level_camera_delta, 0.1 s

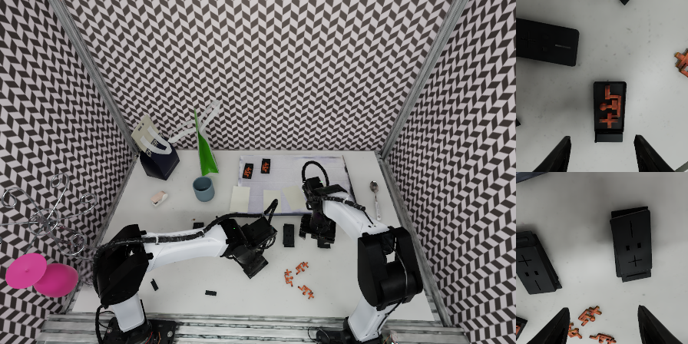R 175 812 384, 1 100 -1, 97 -1 -24, 61. L -35 826 314, 15 98 14, 67 0 -75, 61. Camera 881, -1 77 64, 100 2 0

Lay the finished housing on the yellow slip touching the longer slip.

R519510512500485501501 L513498502503499497499
